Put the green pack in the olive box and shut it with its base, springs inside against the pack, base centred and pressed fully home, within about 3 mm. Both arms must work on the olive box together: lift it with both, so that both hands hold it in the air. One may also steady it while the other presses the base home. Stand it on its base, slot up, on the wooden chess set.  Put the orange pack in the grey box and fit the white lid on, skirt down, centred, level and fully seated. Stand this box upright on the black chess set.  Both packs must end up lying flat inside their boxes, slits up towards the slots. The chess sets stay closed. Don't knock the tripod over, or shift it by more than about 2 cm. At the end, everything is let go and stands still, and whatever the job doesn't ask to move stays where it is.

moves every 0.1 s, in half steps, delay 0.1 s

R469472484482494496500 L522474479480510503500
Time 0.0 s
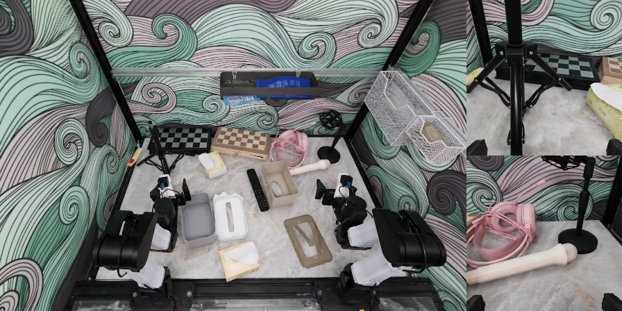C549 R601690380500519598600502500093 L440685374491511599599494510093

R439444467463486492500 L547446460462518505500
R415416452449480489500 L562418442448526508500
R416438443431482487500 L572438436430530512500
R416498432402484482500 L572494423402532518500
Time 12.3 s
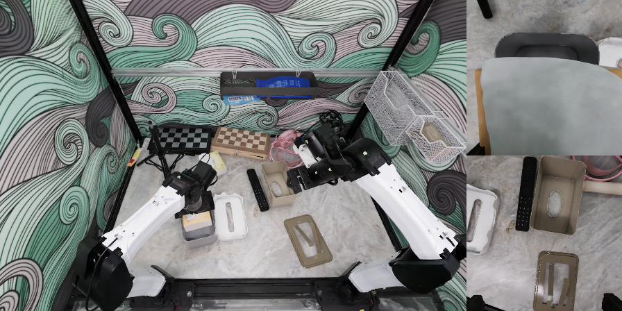C549 R557647352485593535593501537093 L466679347495595530597497525084

L506560504
L509548507503504497490
L510540509505504496490
L508542505503504497490
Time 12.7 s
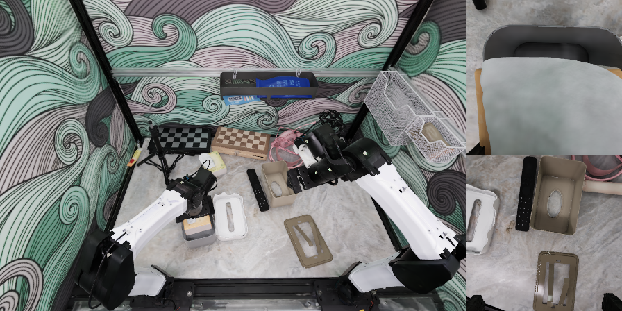C549 R557647352485593535593501537093 L465688347494595529597498526084

L508538504
L508532504
L507530502
L504530499
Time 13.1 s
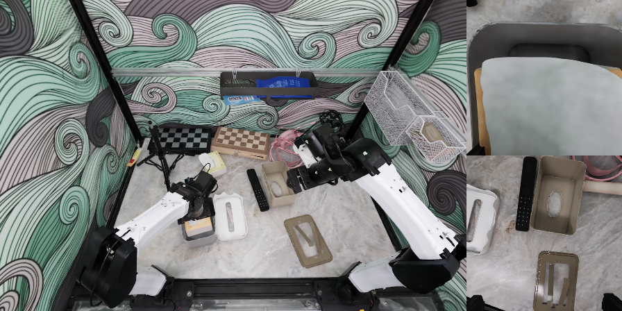C549 R557647352485593535593501537093 L466692348494595530597498526084

L503530497
L503528497
L504522499499504498514
L504518499499504498510
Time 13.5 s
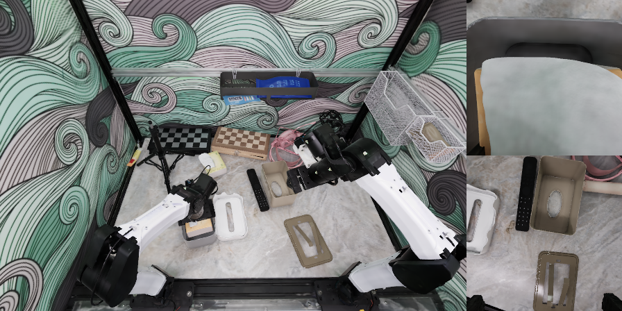C549 R557647352485593535593501537093 L466694348495595530597497526085

L503514497499504498507
L502514495
L502514493
L502514493
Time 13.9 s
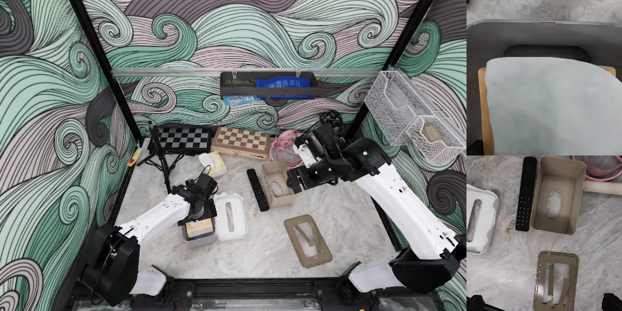C549 R557647352485593535593501537093 L466695349495595531597497526092

L502510495
L503506497
L504502499
L504502499
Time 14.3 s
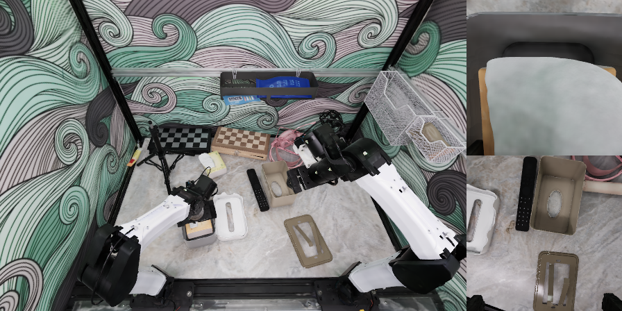C549 R557647352485593535593501537093 L466696348495595531597497525092

hold
hold
hold
hold
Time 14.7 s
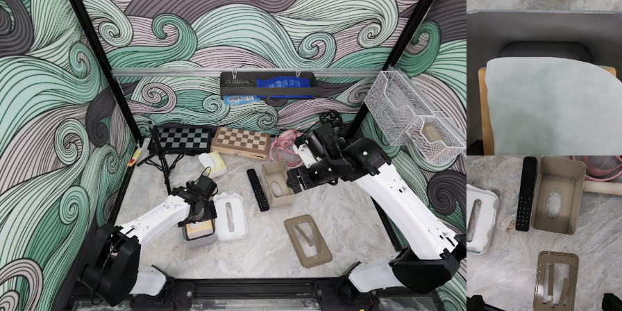C549 R557647352485593535593501537093 L466697348496595530597496524092

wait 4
L502496499
L504492499501502502500
L504492499
L502492499
L502492499
L500492500
L501492502
L499492504
L500492506
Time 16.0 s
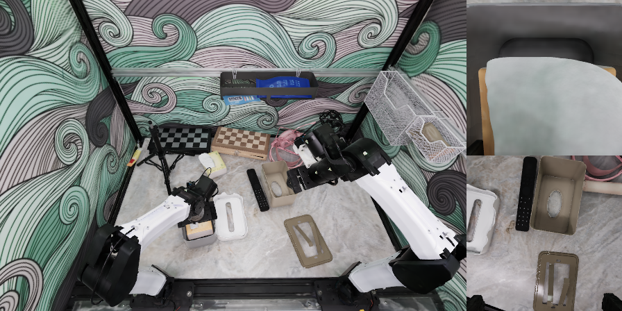C549 R557647352485593535593501537093 L466696347496595529597497524092

L499494504
L499496504
hold
hold
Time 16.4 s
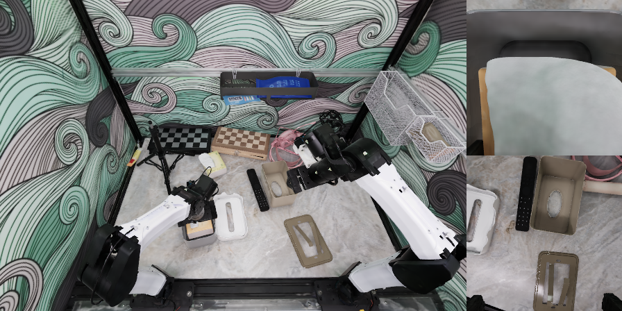C549 R557647352485593535593501537093 L466696348495595530597497524092

hold
hold
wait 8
L500502500500500500486
L500504500500500500486
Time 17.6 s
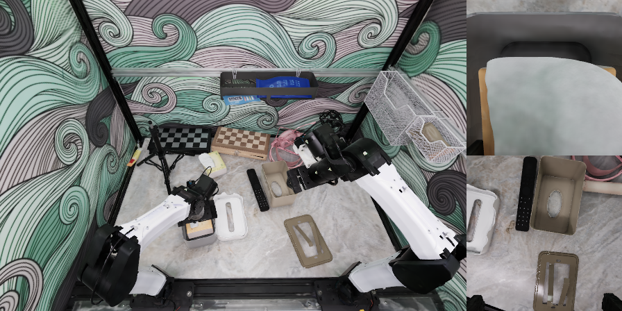C549 R557647352485593535593501537093 L466696348495595530597497524090

L500506500500500500490
L500508500500500500494
L500508500500500500509
L500508500500500500509
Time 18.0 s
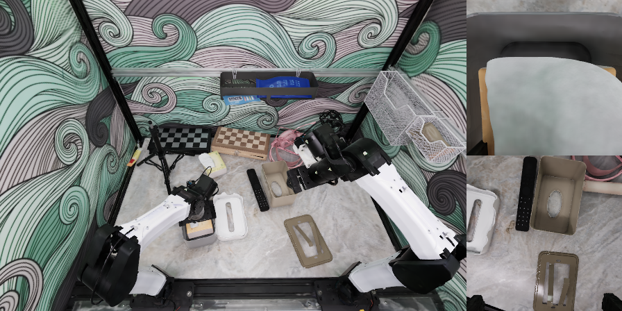C549 R557647352485593535593501537093 L466696348495595531597497524086

L499508498498500501506
L499510498
L499508498
L499508496
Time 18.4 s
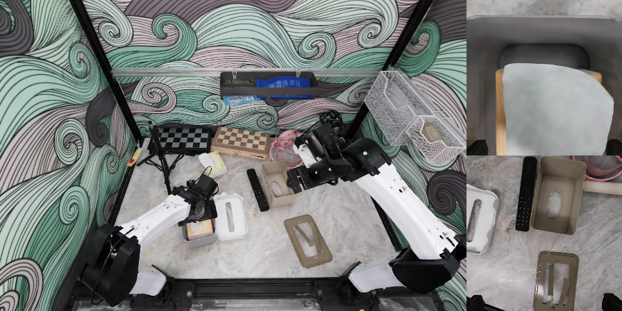C549 R557647352485593535593501537093 L466696348495595531597497524092

L499508496
L499508496
L499506496
L501506496
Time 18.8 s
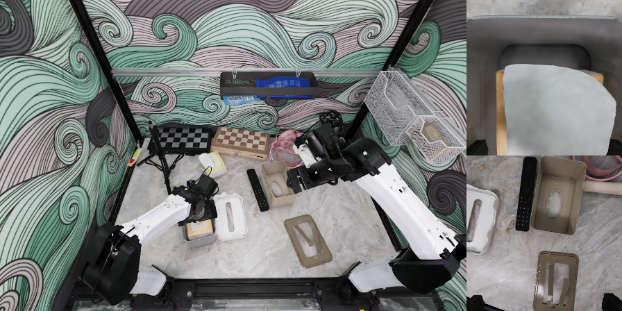C549 R557647352485593535593501537093 L466696348495595531597498524092

L501506496
L501504496
hold
hold
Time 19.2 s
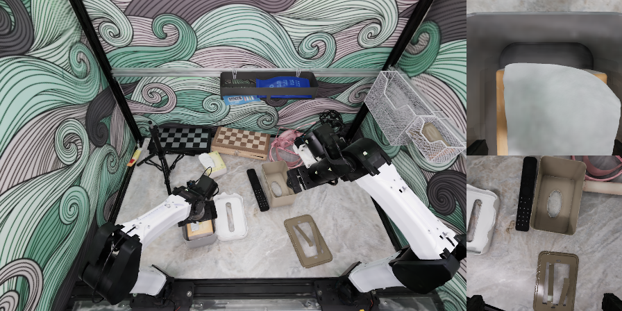C549 R557647352485593535593501537093 L466697348495595530597498524092

hold
L501472497
L501444497
L513428495511500500460
L528422494524500502460
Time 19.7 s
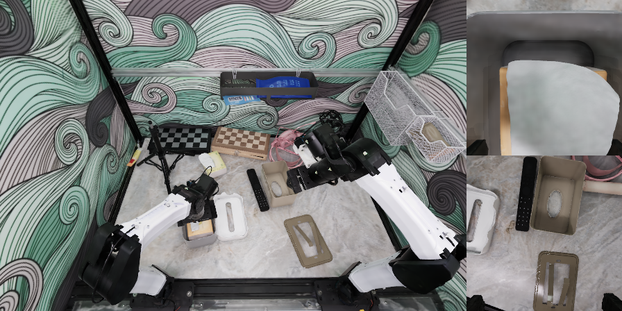C549 R557647352485593535593501537093 L467694348494595530597498524083

L544442480542498510460
L550458480559492515477
L548474485566488517487
L537478495567482514500
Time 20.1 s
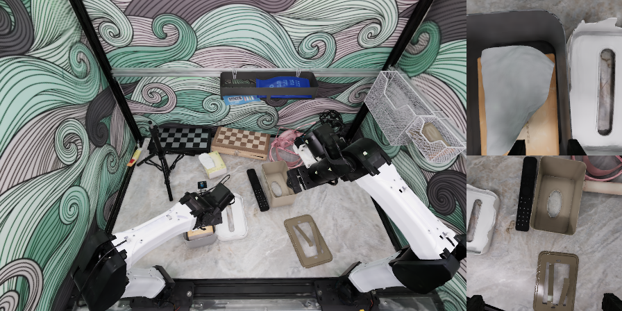C549 R557647352485593535593501537093 L478688342494588546599499515032

L521472511560480508500
L513472519551480505500
L499476520537482502500
L492480518524486502500
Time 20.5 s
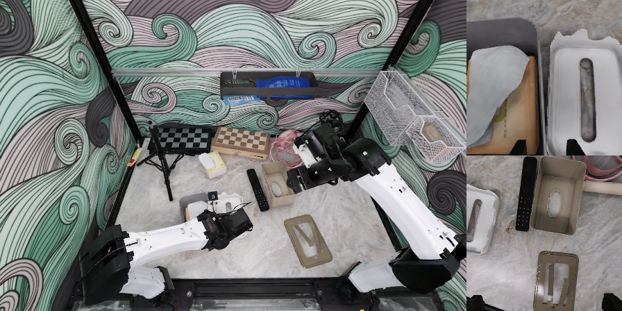C549 R557647352485593535593501537093 L484687339489575566599500517031

L488482515515490501500
L489486510511492502500
L489488510510494503500
L490490508508494504500
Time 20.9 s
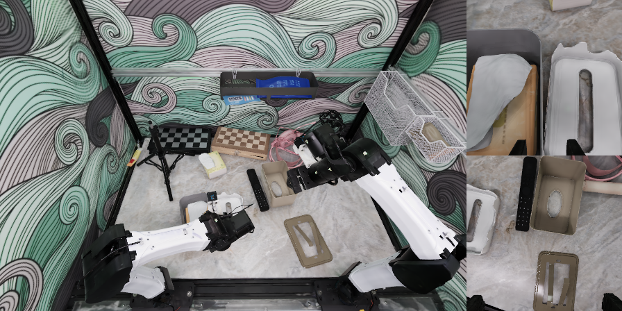C549 R557647352485593535593501537093 L484686340487571569598498521031

L492492507505496502500
L495496504
L496496501
hold
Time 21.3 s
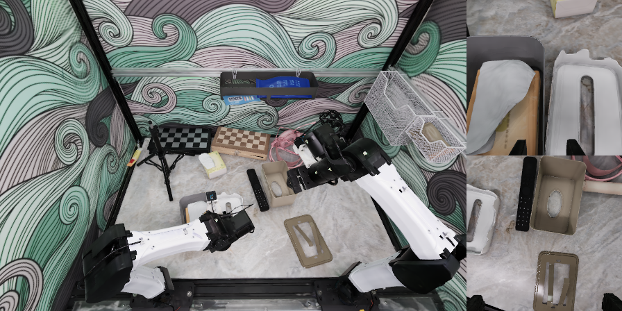C549 R557647352485593535593501537093 L484686341485569571597498522031

hold
hold
L492508524
L483520548
L484538550
